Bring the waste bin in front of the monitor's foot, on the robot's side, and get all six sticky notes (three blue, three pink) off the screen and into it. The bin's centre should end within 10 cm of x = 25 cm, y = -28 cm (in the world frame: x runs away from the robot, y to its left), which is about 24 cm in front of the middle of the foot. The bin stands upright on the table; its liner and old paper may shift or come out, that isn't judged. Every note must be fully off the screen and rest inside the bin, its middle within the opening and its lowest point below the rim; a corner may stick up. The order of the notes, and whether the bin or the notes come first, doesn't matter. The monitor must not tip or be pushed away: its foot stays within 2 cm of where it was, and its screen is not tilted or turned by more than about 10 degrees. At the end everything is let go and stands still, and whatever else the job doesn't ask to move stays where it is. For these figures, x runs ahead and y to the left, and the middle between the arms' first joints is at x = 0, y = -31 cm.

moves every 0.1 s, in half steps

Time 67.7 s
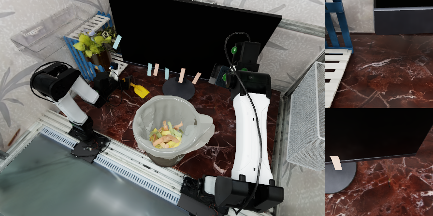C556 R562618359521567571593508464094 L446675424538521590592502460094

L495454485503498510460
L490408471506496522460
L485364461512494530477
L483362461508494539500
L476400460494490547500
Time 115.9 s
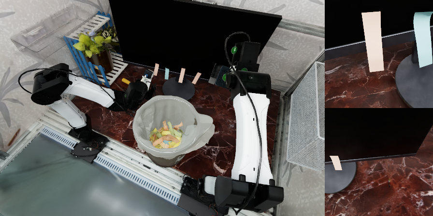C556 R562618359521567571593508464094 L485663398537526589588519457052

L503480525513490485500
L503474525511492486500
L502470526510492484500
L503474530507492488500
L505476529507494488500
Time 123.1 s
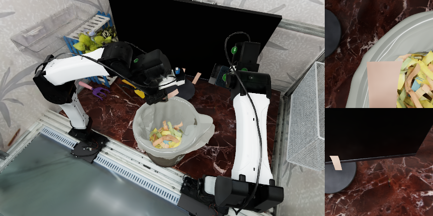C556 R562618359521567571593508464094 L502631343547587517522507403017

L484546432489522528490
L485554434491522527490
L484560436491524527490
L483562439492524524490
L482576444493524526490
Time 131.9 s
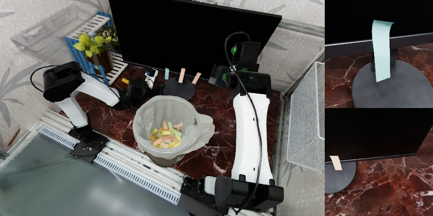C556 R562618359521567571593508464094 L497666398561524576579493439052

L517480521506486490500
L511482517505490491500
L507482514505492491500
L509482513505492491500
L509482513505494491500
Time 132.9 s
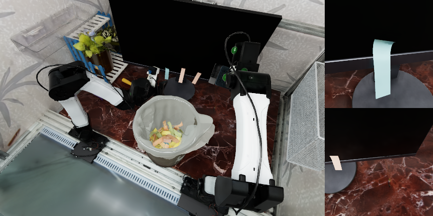C556 R562618359521567571593508464094 L500663401557519580582492443052

hold
hold
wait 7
L513506514501488502500
L523510524501478502500
L527508533502470504500
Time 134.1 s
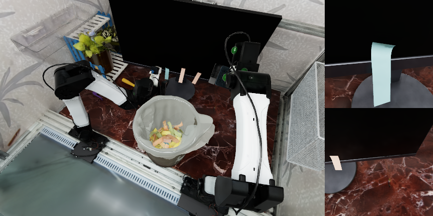C556 R562618359521567571593508464094 L503664403553519583585492448052

L513502522501476502500
L502502521502478504500
L495504522501478506500
L500510522502480508500
L499510521500482509500
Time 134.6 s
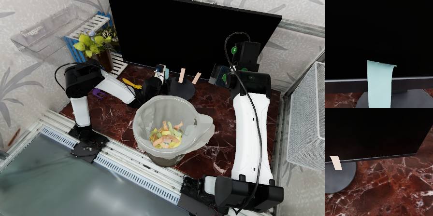C556 R562618359521567571593508464094 L506664408542518589591493458052

L498510519500484509500
L498508514499486507500
L498508514501488506500
L495510513501488506500
L495510512499490507500
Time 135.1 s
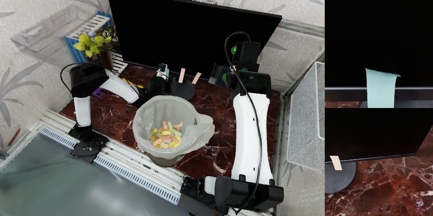C556 R562618359521567571593508464094 L506665410536518591593495464052

L495506509501492506500
L495504504500494504460
L495504504500494504460
L495504503500496504476
L497504504500496504492
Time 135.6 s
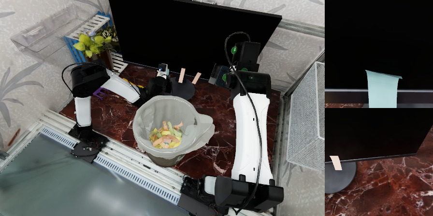C556 R562618359521567571593508464094 L506665411534518592594495466017

L496504502500496504493
L496504502500498504493
L498504501
L498504501
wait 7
L493494481497512499490
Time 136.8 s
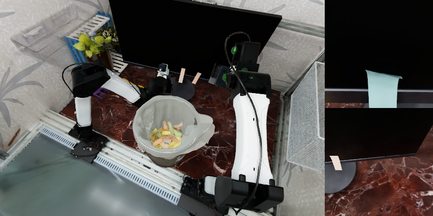C556 R562618359521567571593508464094 L506665411533518592594496467017

L484484463496524495490
L482470451491534495490
L489444445488540495490
L503412443481544494490
L506408439476546501490
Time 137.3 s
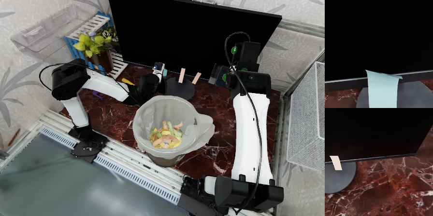C556 R562618359521567571593508464094 L503660404547524585588495452017

L506418435470546512490
L513422431467546519490
L511430423466544526490
L505438415464544531490
L498448405467542536490
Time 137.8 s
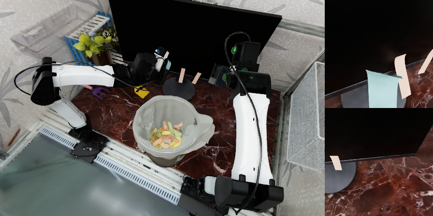C556 R562618359521567571593508464094 L506640393563545563573494431017

L494450396468542538490
L490454385470542539490
L488460381471542541490
L486480385475540544490
L481496389477538545490
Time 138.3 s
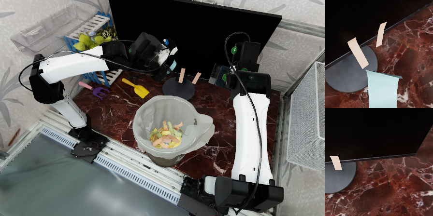C556 R562618359521567571593508464094 L508627374564566539555496417017

L477506407484530539490
L476504409486528536490
L477500407487530533490
L481496416489526528490
L481504411489528528490
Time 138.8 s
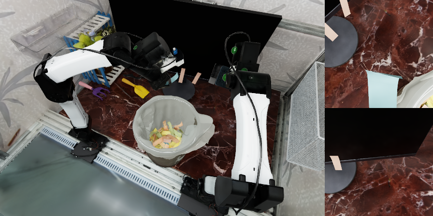C556 R562618359521567571593508464094 L506626357554581523540499408017

L478514410490528529490
L480514418491526527490
L481528420491526527490
L478538424492526529490
L480540427493526526490
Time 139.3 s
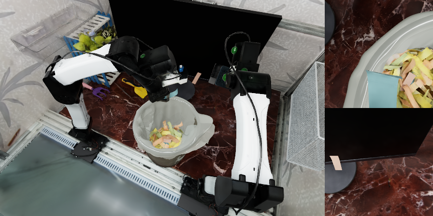C556 R562618359521567571593508464094 L503631343540591512525501403017

L485548429494526523490
L485554434493526521490
L485562434493526521490
L485576438494526523490
L488582444495524522490
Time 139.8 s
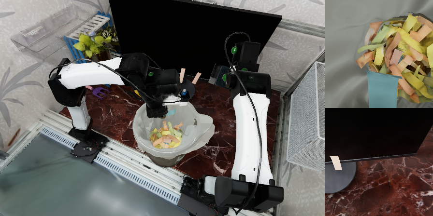C556 R562618359521567571593508464094 L500641332528596505511502401017

L493584450494524521490
L499584458494522514490
L503586465494522510490
L503586470495520507490
L507584474495520503490
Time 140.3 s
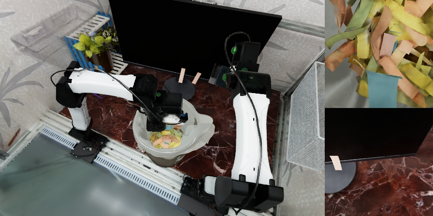C556 R562618359521567571593508464094 L496659327512599502498502400017

L510578480495518498490
L512570483494516496490
L513556485496512495490
L515536486495510494490
L514530488495508494490
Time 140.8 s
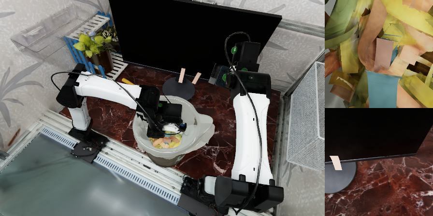C556 R562618359521567571593508464094 L496673326510600501490502401017

L510530488496508495490
L505532488496506495490
L504530489496506497490
L504526489495504498490
L505522488495504498490
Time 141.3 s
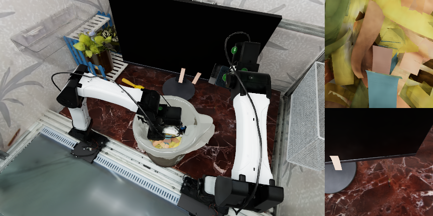C556 R562618359521567571593508464094 L497677326511599500487502401017

L504524489495504498490
L502524490496504497490
L500518491
L502512490
L502506490
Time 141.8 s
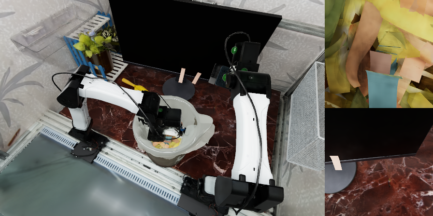C556 R562618359521567571593508464094 L497680326511599500486501401017

L500506491
L498506492
L498506492
L498504492
L501500493
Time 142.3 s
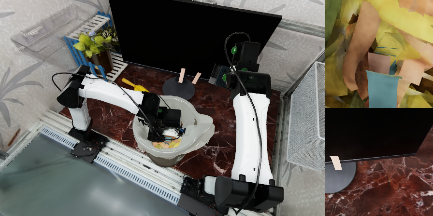C556 R562618359521567571593508464094 L497681325511599499486501401017

L501498497
hold
hold
hold
L500494500500500500526
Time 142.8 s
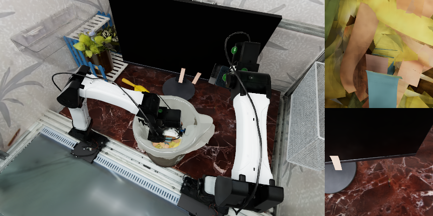C556 R562618359521567571593508464094 L497681325512599498485500401020

L500492500500500500526
L500462500500498500518
L500432500500496500500
L504404498499492498500
L501416497499492498500
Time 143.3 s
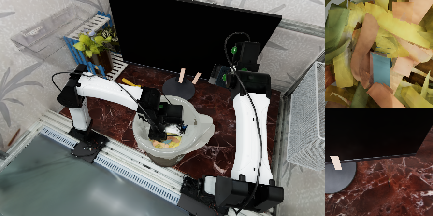C556 R562618359521567571593508464094 L498674325513599498486500401041

L491418500500490500500
L483418502501488502500
L487404502501486497500
L489418501500488496500
L481422507502486495500
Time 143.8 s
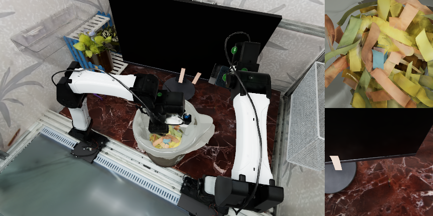C556 R562618359521567571593508464094 L500657324518598497491499400041

L475420512501484493500
L474402515502482486500
L478410515504484485500
R479502484497490499460 L472412525505480482500
R459502467494480496460 L467416532505476482500
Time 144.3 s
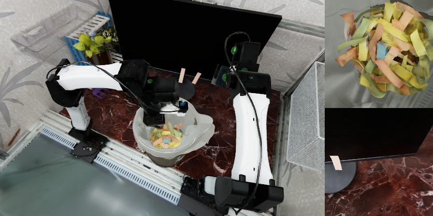C556 R562618359521567571593508464075 L497645326525597498498499400041

R440504449491472495476 L461412539506474479500
R448504452491474495500 L469424533504478480500
R446510449489472496500 L463430543506474479529
R441518449487470495500 L455438553506470479529
R432522442484464495500 L449438560507466479515
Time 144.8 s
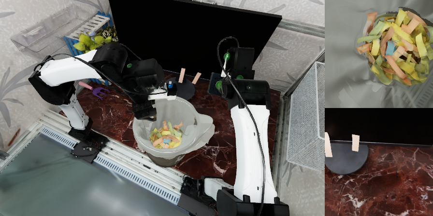C556 R552616351512568572598505479051 L491632330536593503509499400069

R427518438486462494500 L440448568508464480500
R430516434486462494500 L437458571507462483500
R430518434485464492500 L436468574508462485500
R432522433485464492500 L437474576507462488500
R434522434484466490500 L436476574509462487500
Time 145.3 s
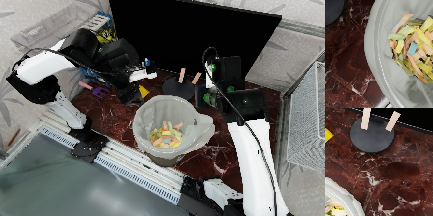C556 R535617339495572569600500507051 L478623344546588514531499405070

R441522435486468489500 L435478572508462489500
R444520436488468488500 L433482573508462489500
R447518437488470488500 L434484575508462489500
R449516436488472488500 L433486573509464491500
R449514438489472487500 L434486570509464491500
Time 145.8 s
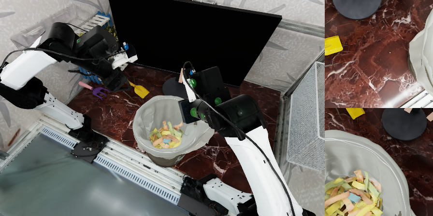C556 R520619328482577561594496533051 L464620357547584528552499415070

R450510440491474487500 L434486570510464493500
R454506442492476488500 L434488570509466496500
R455506444495478489500 L434488570510466497500
R455508449494478487500 L434488566508468498500
R453510450494478487500 L436490560506470499500
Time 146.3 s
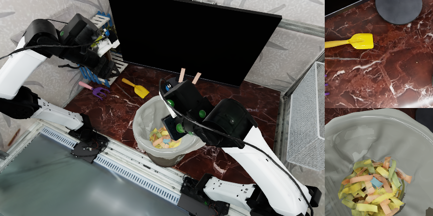C556 R506621316472580553583492556051 L450617371541581543573500431070

R454510451494478487500 L435490559504472500500
R454512451494478487500 L437490558504472500500
R454510451496478487500 L439488557504474498500
R452520457496480487500 L441484556504476498500
R451530459496480487500 L443480557504476498500
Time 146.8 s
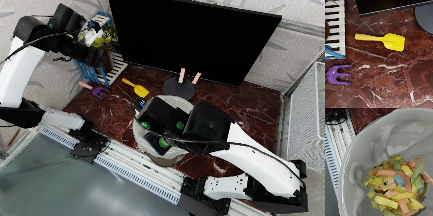C556 R494623306468584544570490571051 L436617383529581551587500450070

R455536467496482487500 L449476554505478497500
R470530479497490488500 L470478539505488497500
R485520492498496492500 L474480533504490498500
R497510499 L477478531504490498500
R503506501 L474476533504486498500
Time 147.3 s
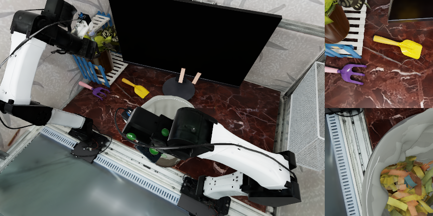C556 R488626301468587539562488577051 L427615392521581555593500464070

R503506501 L476480528504488500500
R503506501 L480484523504490500500
R503506501 L482484518504492500500
R503506501 L484484517504492498500
R503506501 L486484518504494498500
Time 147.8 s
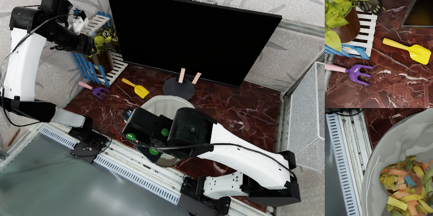C556 R488627301469587539562488577051 L422614395517581557596500471070

R503504501 L486486518502494499500
L490486516503494501500
L491486513504494500500
L493486508
L493486508
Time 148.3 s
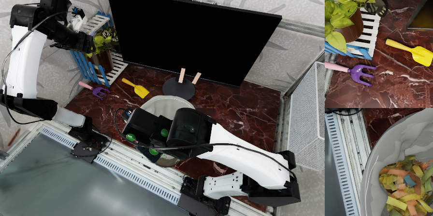C556 R488627301469587539563487577051 L421613397515581556596500473070

L495486507
L495486507
L496488506
L496488506
L496490506
